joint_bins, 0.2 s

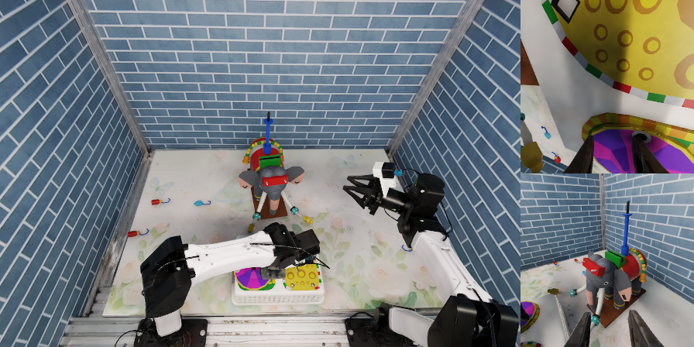R joints -10 68 45 14 -71 -8, 324 -207 301, 51 86 -5, 86 -51 0, 34. L joints -67 101 81 -68 -19 21, 175 26 112, 31 11 -94, -95 -1 -31, 36. Camera -123 63 882, 64 -2 -77, -1 -100 1

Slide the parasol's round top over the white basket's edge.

128 128 128 128 128 128 96 128 127 130 127 130 129 100
